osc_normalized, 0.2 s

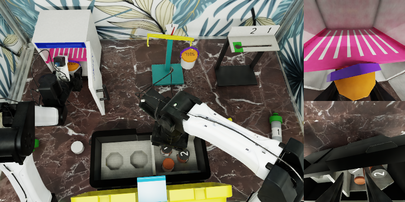R 207 -51 125, -6 7 -100, -22 -97 -5, 46. L 529 303 75, 95 -11 -28, -11 -99 2, 56. Camera -3 -2 843, 45 0 -89, -1 -100 0

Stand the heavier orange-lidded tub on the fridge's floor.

[0.001, 0.000, -0.057, -0.031, 0.032, -0.008, 0.03, 0.089, -0.004, -0.007, 0.003, -0.023, -0.005, 0.04]
